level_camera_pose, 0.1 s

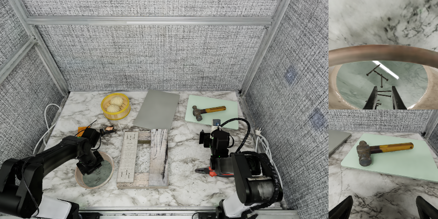R 242 798 517, 7 42 90, 100 -5 -6, 92. L -324 851 345, 1 100 1, 74 -1 67, 18. Camera 872, 0 77 64, 100 0 0
R561700379507542590600495494092 L419713336501600501574499567018

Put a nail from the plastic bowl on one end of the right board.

L418714336500600500574500567018
